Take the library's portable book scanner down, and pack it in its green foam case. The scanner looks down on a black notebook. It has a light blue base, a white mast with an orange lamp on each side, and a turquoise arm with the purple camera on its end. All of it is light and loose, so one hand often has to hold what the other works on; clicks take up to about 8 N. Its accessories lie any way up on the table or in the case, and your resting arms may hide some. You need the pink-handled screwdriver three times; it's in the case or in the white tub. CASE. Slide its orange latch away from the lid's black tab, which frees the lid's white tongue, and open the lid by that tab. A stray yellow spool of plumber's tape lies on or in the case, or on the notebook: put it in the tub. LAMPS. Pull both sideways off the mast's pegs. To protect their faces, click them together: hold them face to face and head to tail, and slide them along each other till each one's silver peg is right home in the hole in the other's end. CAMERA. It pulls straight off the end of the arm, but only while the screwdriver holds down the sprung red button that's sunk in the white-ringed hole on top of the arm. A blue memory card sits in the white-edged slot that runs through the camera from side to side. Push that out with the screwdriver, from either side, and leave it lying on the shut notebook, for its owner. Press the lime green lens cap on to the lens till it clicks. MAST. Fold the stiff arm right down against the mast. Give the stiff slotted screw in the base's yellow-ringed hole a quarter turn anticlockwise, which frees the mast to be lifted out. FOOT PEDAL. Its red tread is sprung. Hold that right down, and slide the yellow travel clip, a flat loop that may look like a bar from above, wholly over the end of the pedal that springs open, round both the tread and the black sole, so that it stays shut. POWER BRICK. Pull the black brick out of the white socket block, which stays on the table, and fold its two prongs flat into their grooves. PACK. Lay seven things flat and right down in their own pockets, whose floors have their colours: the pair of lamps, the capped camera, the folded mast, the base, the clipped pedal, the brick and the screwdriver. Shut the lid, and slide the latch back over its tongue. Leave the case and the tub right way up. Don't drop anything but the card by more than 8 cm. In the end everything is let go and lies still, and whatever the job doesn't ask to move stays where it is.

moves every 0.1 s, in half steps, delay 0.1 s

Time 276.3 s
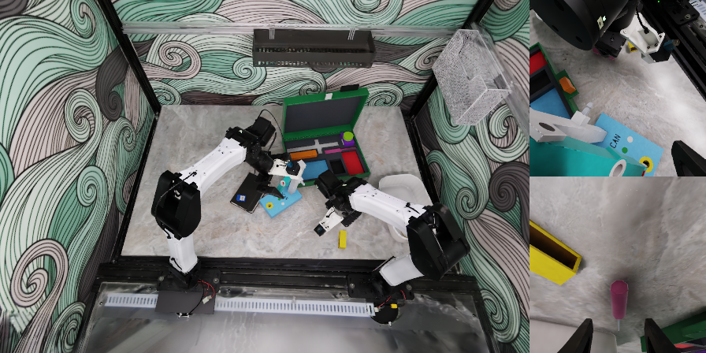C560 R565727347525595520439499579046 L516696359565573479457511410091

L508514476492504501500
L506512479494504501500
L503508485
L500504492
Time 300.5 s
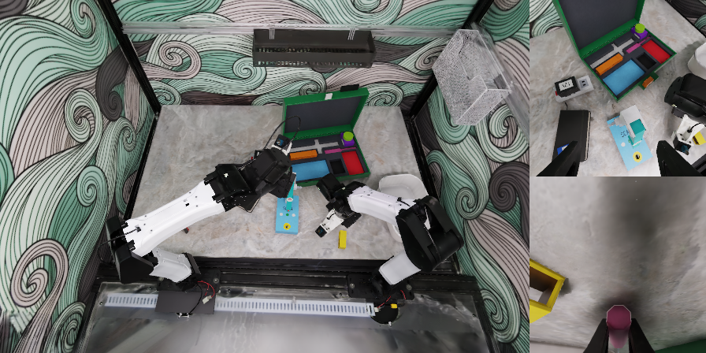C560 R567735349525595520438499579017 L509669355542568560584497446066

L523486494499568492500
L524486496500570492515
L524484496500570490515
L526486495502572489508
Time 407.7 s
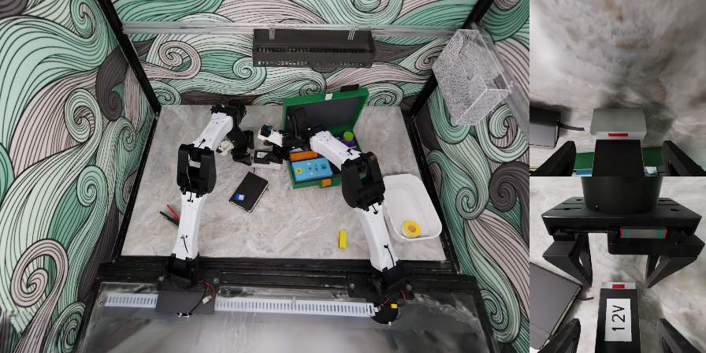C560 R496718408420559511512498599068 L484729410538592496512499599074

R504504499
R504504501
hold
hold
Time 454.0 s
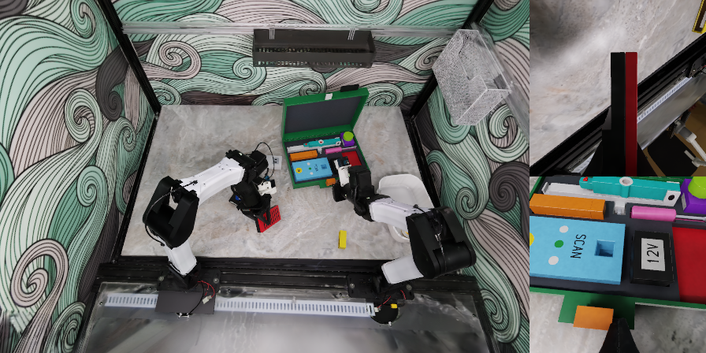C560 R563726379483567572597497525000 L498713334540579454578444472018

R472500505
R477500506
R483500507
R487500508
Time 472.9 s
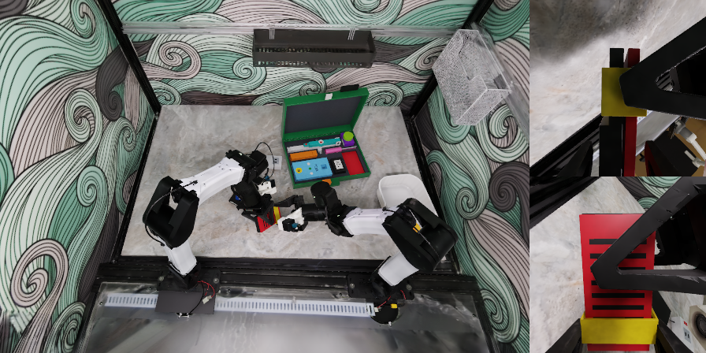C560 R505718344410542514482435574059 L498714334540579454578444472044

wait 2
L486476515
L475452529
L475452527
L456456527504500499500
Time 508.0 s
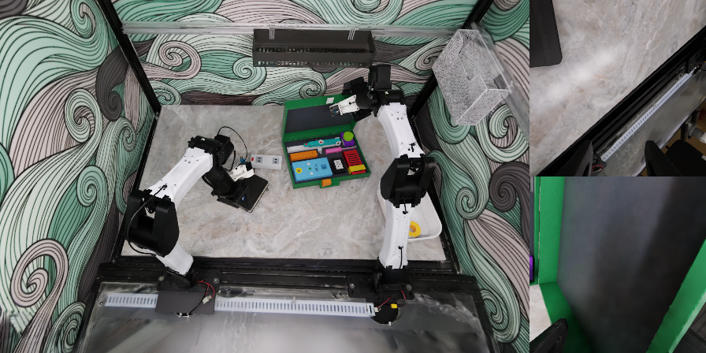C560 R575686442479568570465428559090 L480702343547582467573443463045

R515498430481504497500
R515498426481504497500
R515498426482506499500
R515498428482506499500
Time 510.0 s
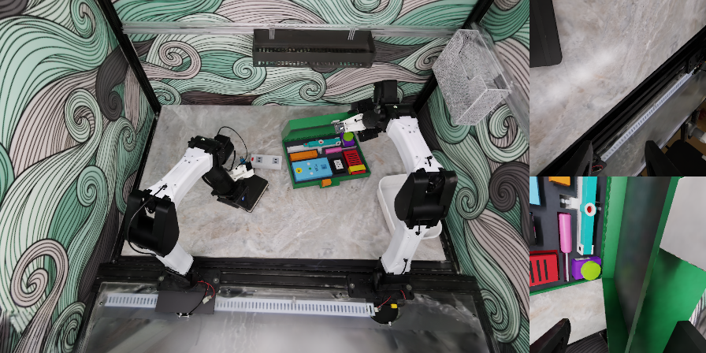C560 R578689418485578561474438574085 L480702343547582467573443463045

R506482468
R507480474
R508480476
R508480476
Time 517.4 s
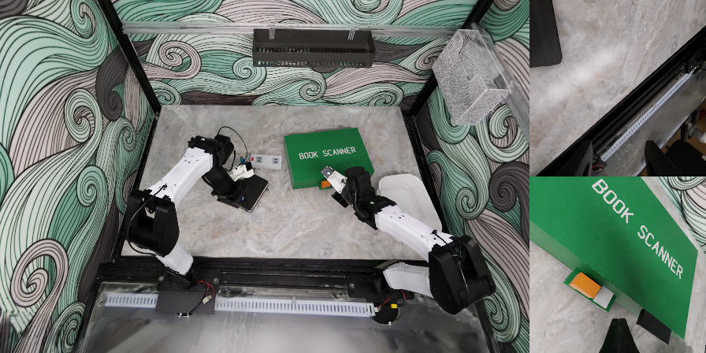C560 R561714372491565575569449552000 L480702343547582467573443463045

R451484523500540555500
R452486525500540555500
R450484528502538553500
R453480531503536550500
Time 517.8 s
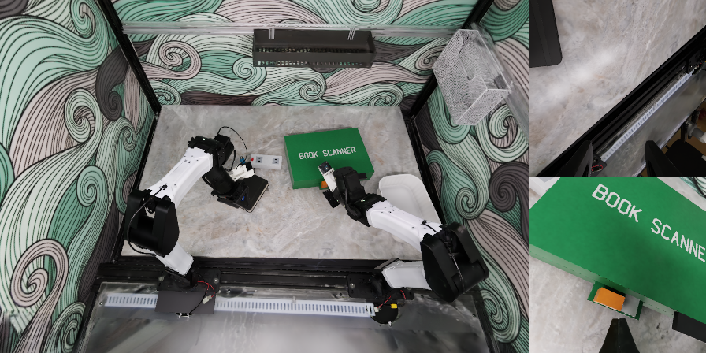C560 R555718372489569571585470543000 L480702343547582467573443463045

R457474530506530544500
R462470534511526539500
R463468533513522534500
R463468533514518530500
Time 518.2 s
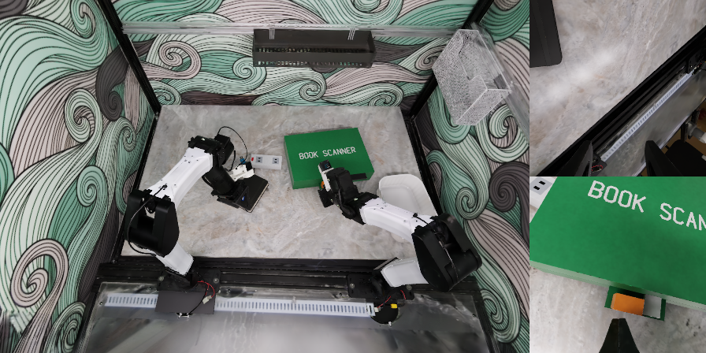C560 R551721372488572569594485532000 L480702343547582467573443463045

R465468533513516528500
R463466533513516526500
R463466533513514526500
R467464533515512524500
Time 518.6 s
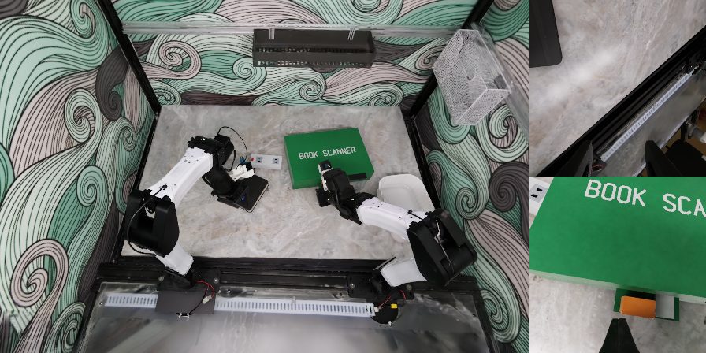C560 R549723372487572568596493526000 L480702343547582467573443463045

R473462531516508519500
R475460531517506515500
R477460529517504513500
R477462527516504511500
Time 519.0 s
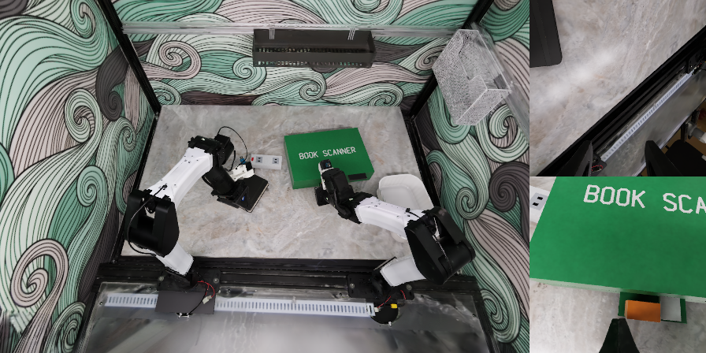C560 R548723373487572568597497522000 L480702343547582467573443463045

R477462527516502511500
R480466524514502510500
R490474520511504506500
R496486511507502503500
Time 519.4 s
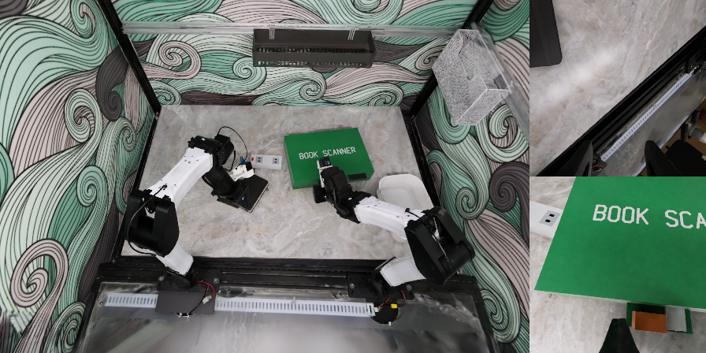C560 R545720375484567572598500522000 L480702343547582467573443463045

R501496504
hold
R504504499
R504504497
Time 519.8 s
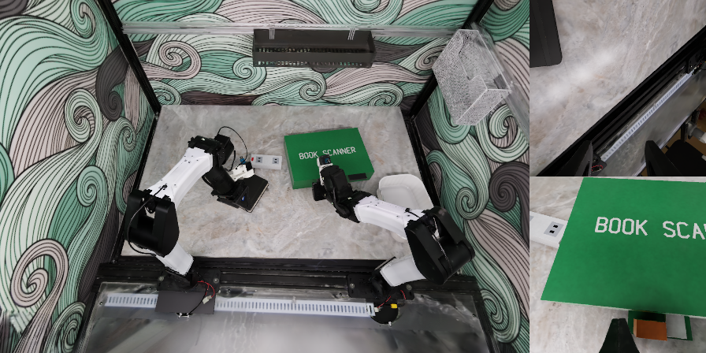C560 R545718376483565574598501521000 L480702343547582467573443463045

R504504497
R502502498
R502502498
R502502498
R502502498
R504502497
R506522497497502496500
R507540497
R510550498
R512550498
R516528501
R520510507
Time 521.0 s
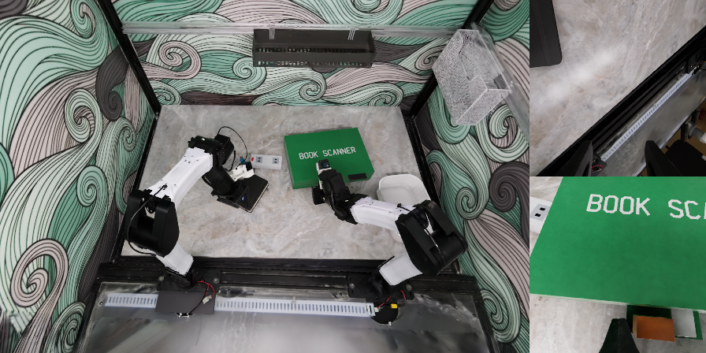C560 R546725375485568572598499521000 L480702343547582467573443463045

R526500507
R527500505
R527500501
R520500498
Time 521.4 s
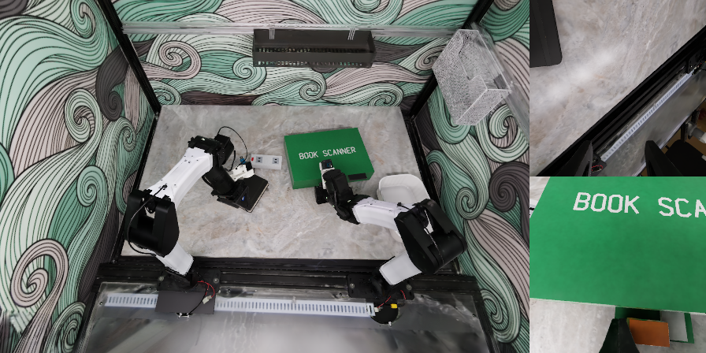C560 R549726377486567573598499520000 L480702343547582467573443463045

R520498496
R518496497
R524496498
R526496497
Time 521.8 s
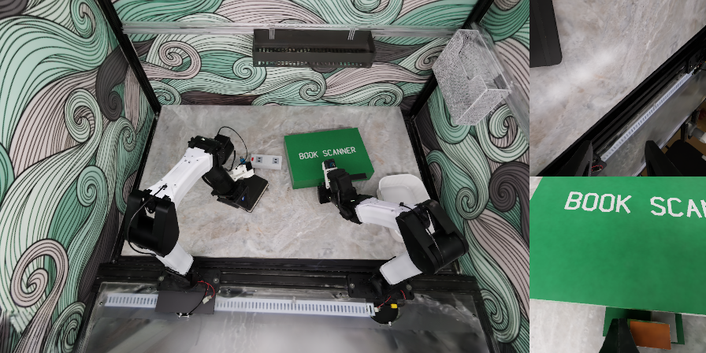C560 R551726377485567573598500520000 L480702343547582467573443463045

R522496498
R515496495
R509496494
R507496495
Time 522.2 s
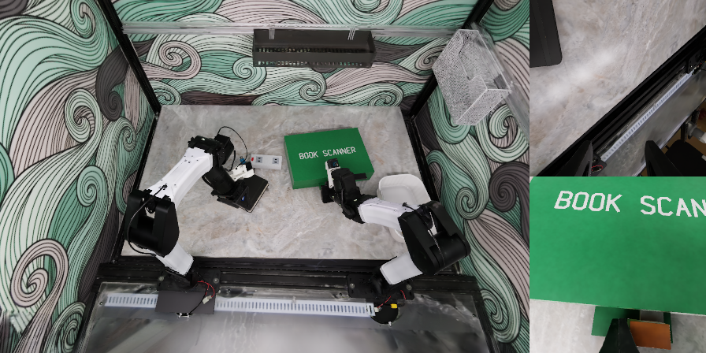C560 R554726378485567573598500520000 L480702343547582467573443463045

R507498495
R507498495
R506498497
R504498497
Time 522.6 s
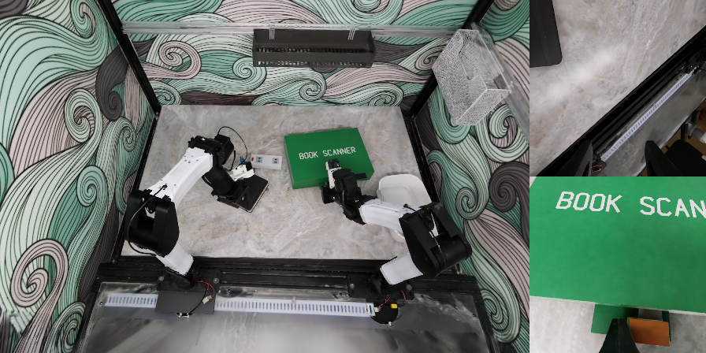C560 R554726377484567573598500521000 L480702343547582467573443463045

R504500499
R504502499
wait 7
R494482489
R484464481
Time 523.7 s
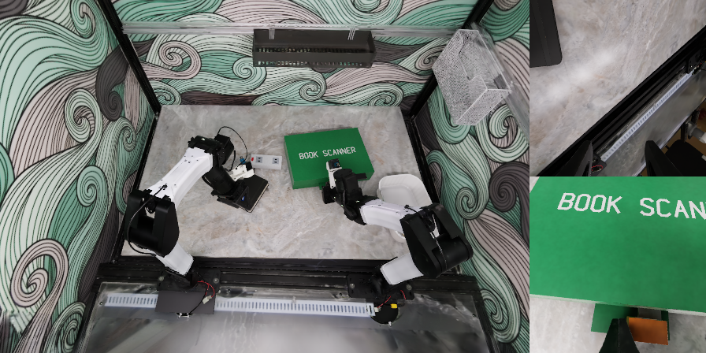C560 R554726377484566573598500522000 L480702343547582467573443463045

R490438455
R497422440
R499418427498502500520
R504428422494502499520
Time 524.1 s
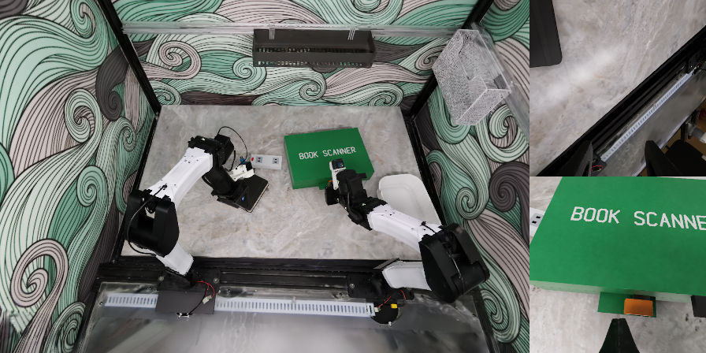C560 R555715371485564575598499520003 L480702343547582467573443463045

R507440417489500498535
R509440419489500498521
R503458442490500500511
R498480466492500500500
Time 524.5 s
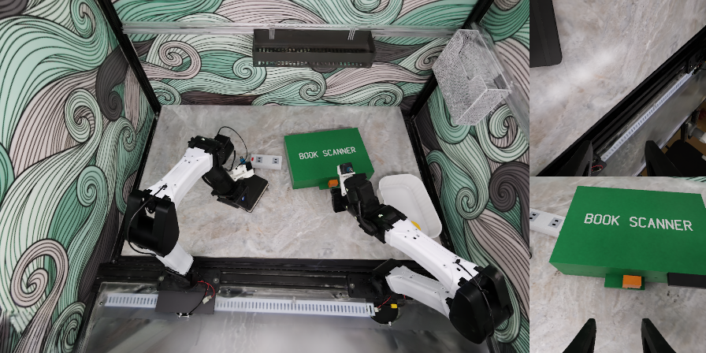C560 R557704360485564576598499520040 L480702343547582467573443463045

R495500485490500500500
R490502492492498500500
R485496497
R484490499
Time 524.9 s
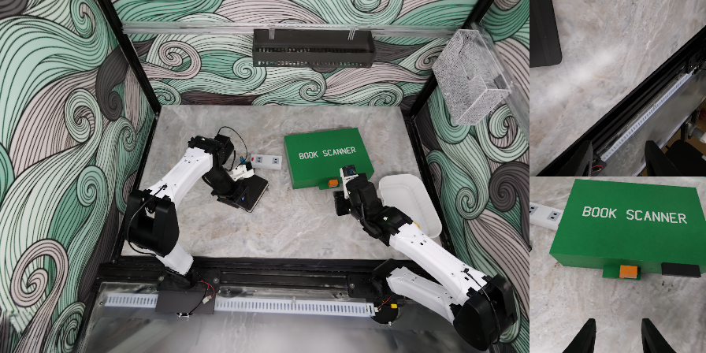C560 R559704357487567573598497519040 L480702343547582467573443463045

R484488501
R488488502
R492494501
R496498501
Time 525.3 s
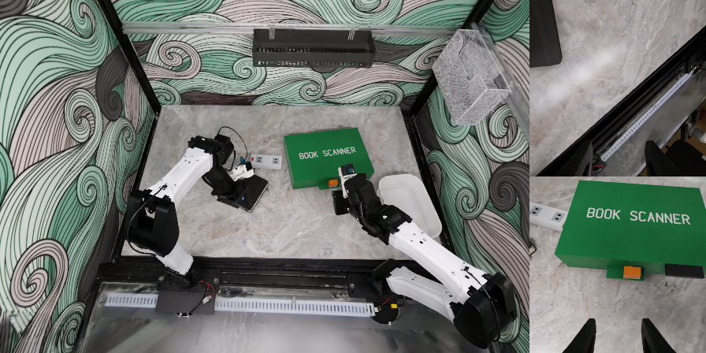C560 R557703357486567573598498520040 L480702343547582467573443463045

hold
hold
hold
hold
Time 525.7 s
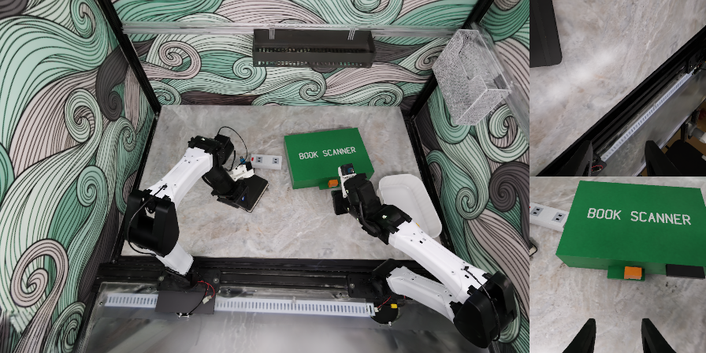C560 R557702357486567573598499520040 L480702343547582467573443463045

hold
hold
hold
hold
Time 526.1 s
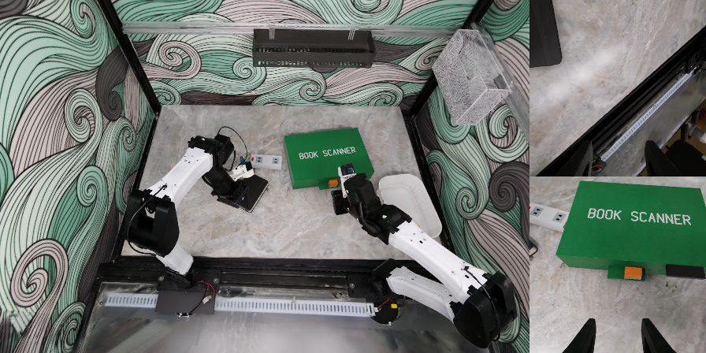C560 R557702357486567573598499520040 L480702343547582467573443463045

hold
hold
hold
hold
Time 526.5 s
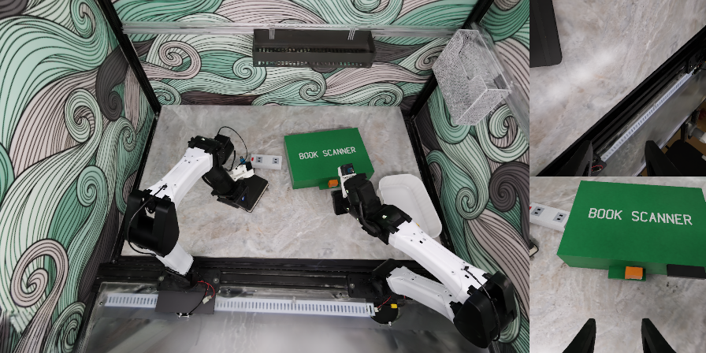C560 R557702357486567573598499520040 L480702343547582467573443463045

done
